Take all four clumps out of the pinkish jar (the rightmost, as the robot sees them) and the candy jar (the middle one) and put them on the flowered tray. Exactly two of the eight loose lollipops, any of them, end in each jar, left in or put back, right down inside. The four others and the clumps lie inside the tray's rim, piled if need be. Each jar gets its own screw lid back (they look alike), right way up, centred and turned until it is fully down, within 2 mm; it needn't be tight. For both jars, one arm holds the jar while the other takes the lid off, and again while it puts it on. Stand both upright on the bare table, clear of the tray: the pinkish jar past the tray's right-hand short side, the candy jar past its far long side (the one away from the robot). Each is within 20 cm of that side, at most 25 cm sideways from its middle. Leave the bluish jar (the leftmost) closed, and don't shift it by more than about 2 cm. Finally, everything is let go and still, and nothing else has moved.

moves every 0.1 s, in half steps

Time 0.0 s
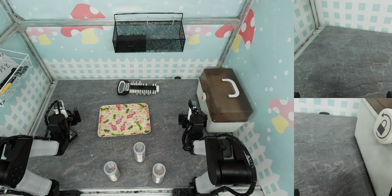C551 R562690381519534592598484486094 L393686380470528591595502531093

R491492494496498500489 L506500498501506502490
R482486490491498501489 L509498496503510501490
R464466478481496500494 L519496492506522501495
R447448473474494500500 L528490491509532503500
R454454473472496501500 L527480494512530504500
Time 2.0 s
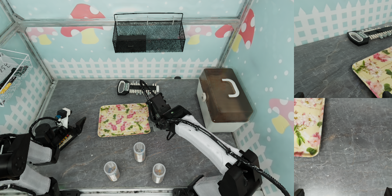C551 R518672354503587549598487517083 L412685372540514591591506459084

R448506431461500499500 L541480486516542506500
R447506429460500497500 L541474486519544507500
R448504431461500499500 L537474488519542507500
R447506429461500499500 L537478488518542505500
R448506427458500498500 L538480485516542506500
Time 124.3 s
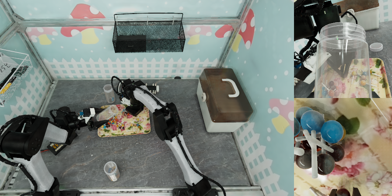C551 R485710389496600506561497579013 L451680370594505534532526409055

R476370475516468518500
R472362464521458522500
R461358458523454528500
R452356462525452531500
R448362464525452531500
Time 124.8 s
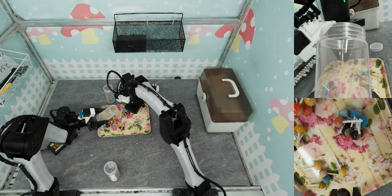C551 R482691383487598512541494591013 L451680370594505534532526409055

R449360459525452531500
R450356452522450531500
R450344444522452531500
R450334437522452531500
R463364450516466525500
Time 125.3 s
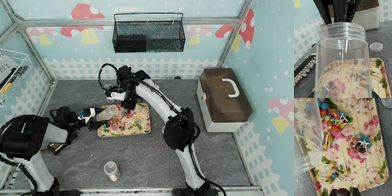C551 R474672376472594517516487598013 L451680370594505534532526409055

R460386450514470525500
R459406448511472521500
R463432457509478518500
R467442467508484516500
R477454479505492516500
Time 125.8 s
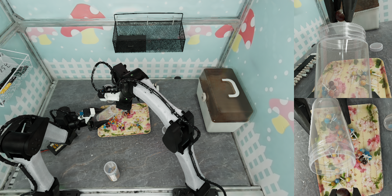C551 R469665371466593516504485599013 L451680370594505534532526409055

R481458486505496516500
R482462488505496516500
R482462488505496516500
R482460488505496516500
R484454486506496517500
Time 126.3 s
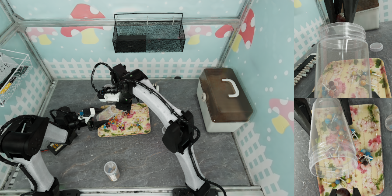C551 R468666371466593516504485599013 L451680370594505534532526409055

R484454486506496517500
R484454486505496516500
R485446488508496516500
R488448489507498515500
R491458494506498513500
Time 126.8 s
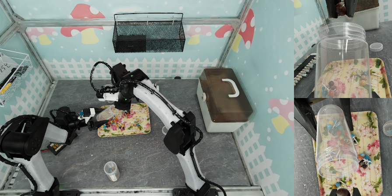C551 R467662369461591517503483599013 L451680370594505534532526409055

R494478499503500508500
R497498502
R499508503
R500510504
R500510504
R500510504
R500510504
R499510503
R499508503
R499508503
R501508502
R501506502
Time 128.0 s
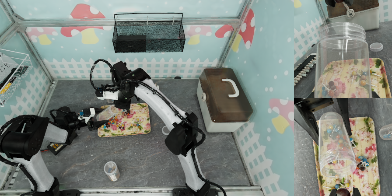C551 R466660369459589517503482598013 L451680370594505534532526409055

R501504502
R501504502
hold
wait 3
R493510500499500498500
R486520500498498497500
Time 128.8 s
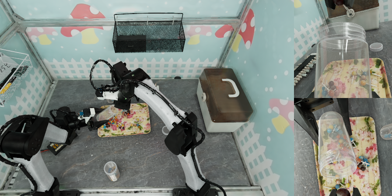C551 R466661369459590517503483598013 L451680370594505534532526409055

R478526500498496497500
R475530497497494495500
R481516496
R490504495
R497498492502498499514
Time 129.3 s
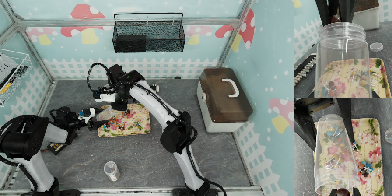C551 R462666370460591515501485599015 L451680370594505534532526409055

R502496492502498499510
R502496492502498499506
R502496492
R500494493
R501492494
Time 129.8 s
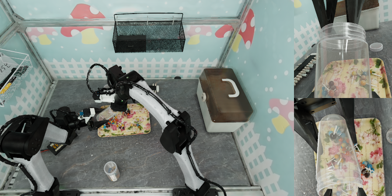C551 R462666369461591514501485599024 L451680370594505534532526409055

R502492496
R503490498
R514476500
R524466501
R549456502500506500505
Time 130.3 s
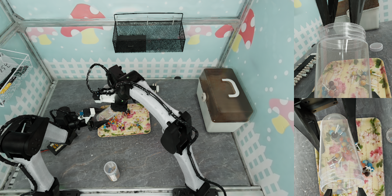C551 R463665368461591514501485599024 L451680370594505534532526409055

R569452500497510499505
R562462503497510499500
R570486502492518495500
R575516499486528493500
R563528497485526491500
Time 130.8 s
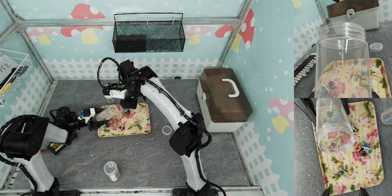C551 R476660368464592516510487599028 L451680370594505534532526409055

R566526503486534493500
R573522510490540495500
R560516509492534495500
R561518513492538495500
R560524516492542495500
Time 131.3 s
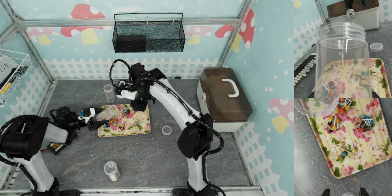C551 R488665368472595516529493595028 L451680370594505534532526409055

R560546511486548493500
R551556512486552493500
R526566514487554492500
R509576511487556492500
R494582513487556492500
